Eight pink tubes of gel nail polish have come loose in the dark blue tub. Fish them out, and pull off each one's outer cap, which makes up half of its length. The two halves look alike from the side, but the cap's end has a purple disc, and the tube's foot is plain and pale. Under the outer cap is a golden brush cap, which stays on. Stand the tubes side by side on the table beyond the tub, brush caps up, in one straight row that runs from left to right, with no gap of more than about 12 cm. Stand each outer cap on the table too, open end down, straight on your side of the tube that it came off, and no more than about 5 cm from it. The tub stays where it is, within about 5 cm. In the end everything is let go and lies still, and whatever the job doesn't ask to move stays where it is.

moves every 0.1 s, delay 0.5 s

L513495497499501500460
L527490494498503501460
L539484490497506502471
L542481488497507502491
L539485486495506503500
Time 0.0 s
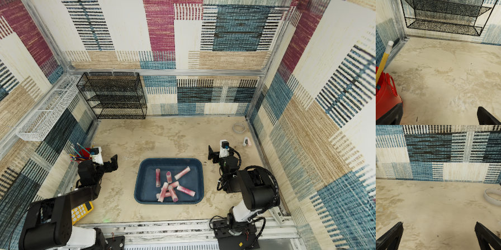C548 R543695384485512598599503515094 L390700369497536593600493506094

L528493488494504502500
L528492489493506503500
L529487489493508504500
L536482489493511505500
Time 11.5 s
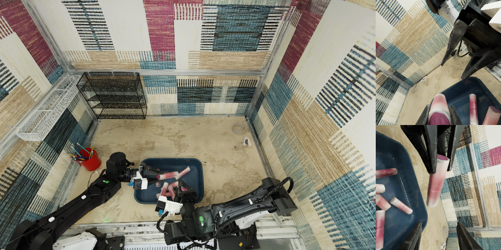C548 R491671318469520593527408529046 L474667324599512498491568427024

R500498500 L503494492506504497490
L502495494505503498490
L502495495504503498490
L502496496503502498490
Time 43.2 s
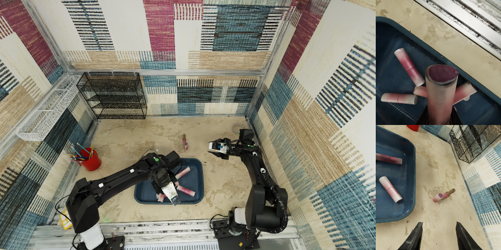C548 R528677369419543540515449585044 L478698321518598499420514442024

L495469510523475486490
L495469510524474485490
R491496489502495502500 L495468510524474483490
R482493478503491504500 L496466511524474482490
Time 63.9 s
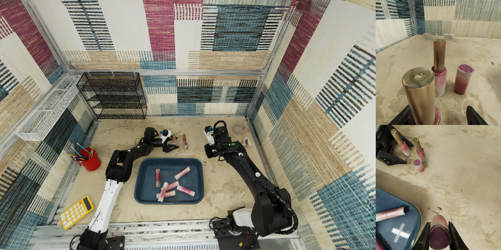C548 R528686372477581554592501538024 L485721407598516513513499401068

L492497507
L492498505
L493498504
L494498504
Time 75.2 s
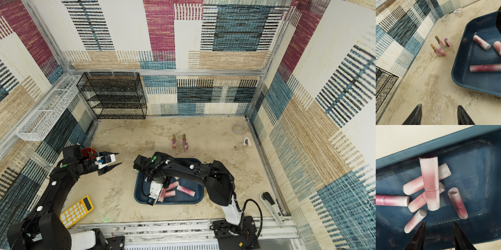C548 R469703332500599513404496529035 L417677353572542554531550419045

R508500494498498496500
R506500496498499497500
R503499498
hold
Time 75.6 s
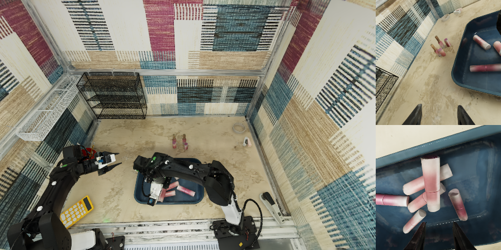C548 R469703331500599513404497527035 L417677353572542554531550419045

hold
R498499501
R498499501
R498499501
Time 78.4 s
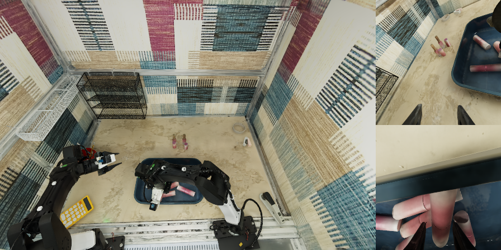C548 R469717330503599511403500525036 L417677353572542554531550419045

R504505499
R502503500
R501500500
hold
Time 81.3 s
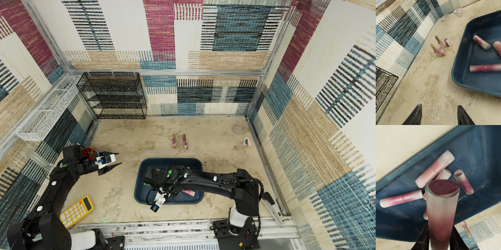C548 R480693326490592538419470550024 L417677353572542554531550419045

R506472504512517522490 L540474480509515491500
R506472504511517522490 L540473481509516490500
R507472503511516523490 L540474480509516490500
R507472503511515523490 L538475481508515490500
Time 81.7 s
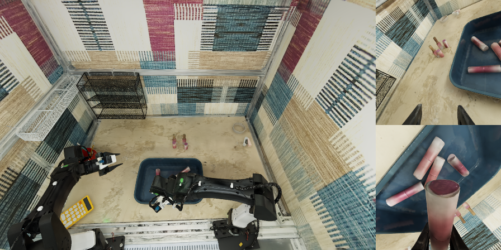C548 R485688324483584551435452558024 L421677351576541551528550418045

R507472503511515523490 L539474480509516490500
R507471503511515524490 L539473481509516490500
R507473503510514523490 L537474482508515491500
R508472503510514524490 L536473481508515490500
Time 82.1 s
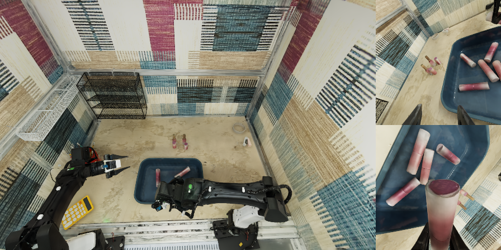C548 R488684323480577560449439561024 L433672345586532540519553417045

R509471503511514525490 L537472481508516490500
R509472503510514525490 L535473482508515491500
R510472503511514525490 L535472482508516491500
R511471503511514526490 L535472481508516490500
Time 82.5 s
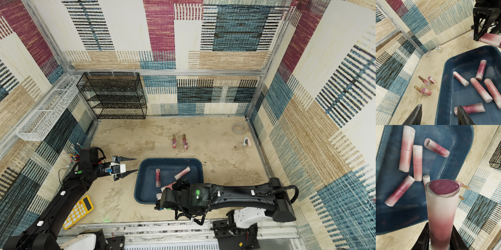C548 R492680322476569568464429560024 L446668339593523527510556418045

R511473503511513524490 L533475482508515491500
R513472503511513525490 L534477481507516491500
R515471503512513526490 L535478482507516491500
R514473502511512524490 L530481484506514492500
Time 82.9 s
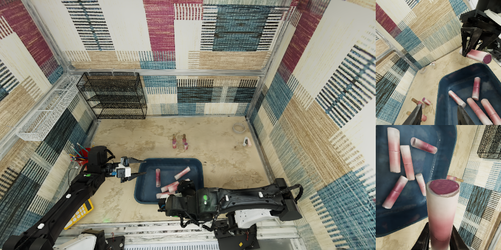C548 R495676321473561575481420557024 L457662333598514513502559419045

R515472503512512524490 L530482483507515492500
R515472503512511524490 L528483483508515492500
R514474503512510523490 L526484483507515492500
R513475503511509521490 L521485484507513492500
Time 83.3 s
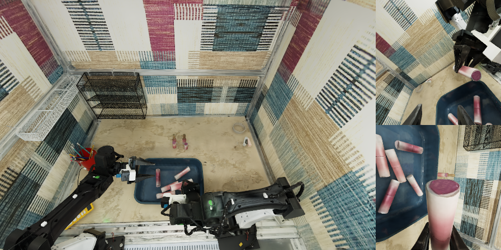C548 R497673320470550581498414552024 L468657327600506496493563423045

R512476504510508520490 L516485486508512492500
R510478503510507518490 L514486486508511493500
R508480502509506516490 L512489488507509494500
R505482502508504513490 L508489491506506495500
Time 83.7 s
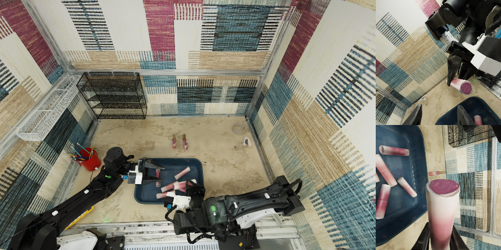C548 R500669319470539587513411544024 L478655321598500480485566426045

R504481502507503513490 L507489493506505495500
R504480502507503514490 L507490494505505496500
R503480501508502514490 L509492493504506496500
R503480500508502513490 L509492493504506496500
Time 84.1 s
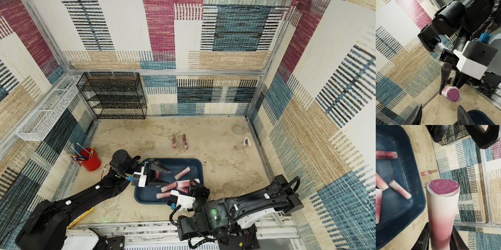C548 R503667319472531591525411538024 L483654317595496469480569430045

R502480500507502513490 L508491494505505495500
R501481500506501511490 L505489496505503496500
R499480500505500511490 L503488498504501496500
R498480500505500511490 L503488500504500497500
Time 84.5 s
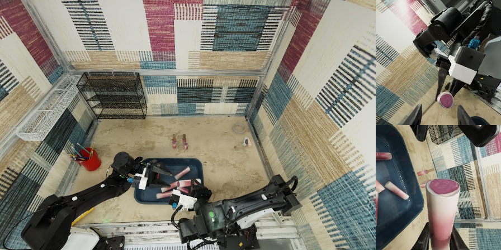C548 R505666319473527592530411535024 L484654315593495462477571433045

R497480500505499511490 L503489500503500497500
R496481500505499510490 L503490501503500497500
R497484500504499508490 L503490500502500497500
R499488500503499506490 L503493501
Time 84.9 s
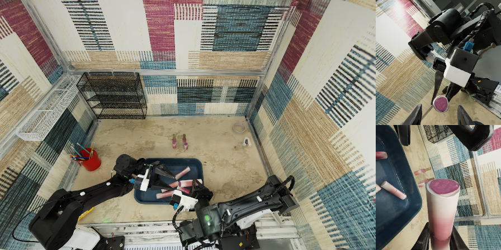C548 R506666319475525594532411532024 L486655313591494458475572435045

R500492500502499504490 L502496501
R501496501 L501498502
L501499502
L501499502
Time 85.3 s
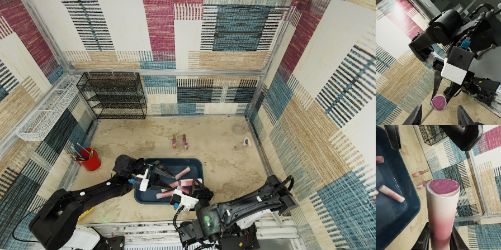C548 R505663319474521594537412530024 L486653313590493458476574437045

R499503500 L501500502
R499503500
R500503500
R500503500
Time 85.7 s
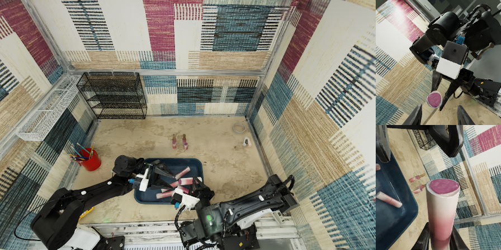C548 R505661319472517594541413528024 L486652313590493457477575438045

R500503500
R500503500
R500503500
R500503500 L507498499500502500500
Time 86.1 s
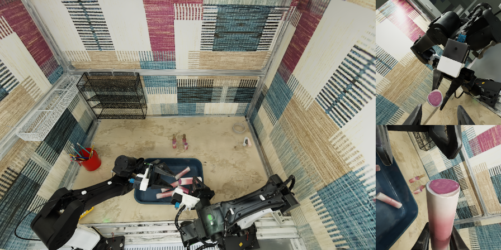C548 R505660319472517594541413528024 L486652313591492458477574437045

R500503500 L514496498499503500500
R500503500 L518497498499503500500
R500503500 L517501500
R500502500 L514504502498501500500
L512505503
L509504503
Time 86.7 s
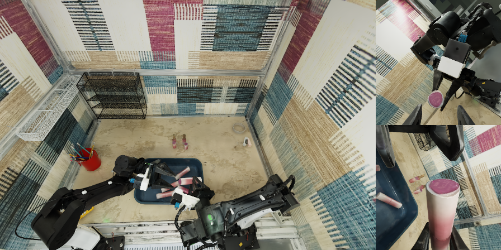C548 R505660319472517594541413528024 L488651313590492456476575438045

L507501501
L507500501
L509503501
L508505502
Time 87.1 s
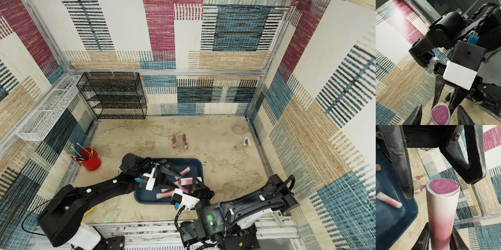C548 R505661319472517594540413528024 L493652312589491454475573437045

L505504502
L502502502
hold
hold
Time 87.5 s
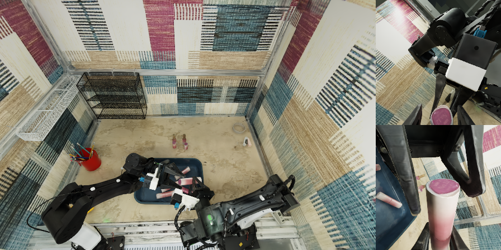C548 R505661319472517594540413528024 L496651312588491454475574437045

hold
L500501500501500500460
L500501500501500500460
L500500501500499500477
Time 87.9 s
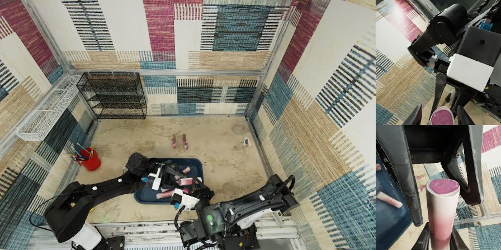C548 R505661319472518594540413529024 L497652312589491455475573436045

L500499501500499500477
L500499501500499500477
hold
L500498501
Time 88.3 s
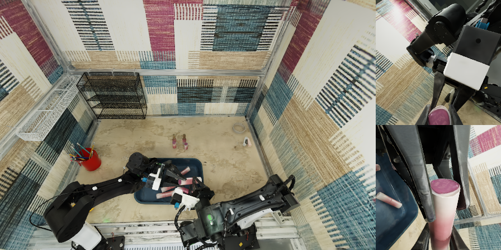C548 R505661319472518594540413528024 L497653312588491454475573437024

R500499500500500500518 L500498501
R500499500500500500518 L500498500
R500499500500500500517 L499498500
L498497498
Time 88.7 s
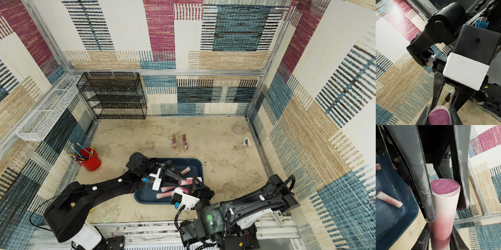C548 R505661319472518594540413529024 L497653312588492454474574437024

L498497497
L498497497
L498497497
R502501502499502500500 L498497497
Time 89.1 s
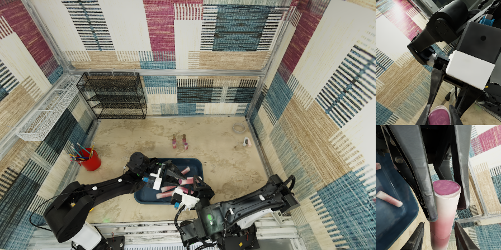C548 R505661319472518594540413529041 L498653313589491456475572436024

R504502504498504499500 L498498497
R506503505497506499500 L498498498
R506502505497506500500 L499499498
R505500503497504502500
R504499502498503503500
R503498501498502503500
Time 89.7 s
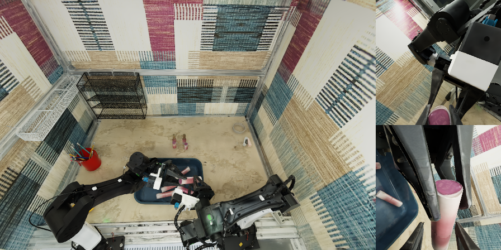C548 R505662319473518594538412528041 L497653313589491456475573436024

R502498501498502502500
R501498501
R501498501
hold
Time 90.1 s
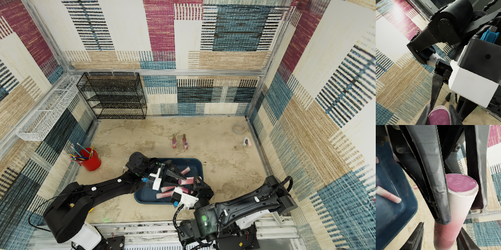C548 R506663320477520595538412528041 L497653312589491455475573437024

hold
hold
hold
hold
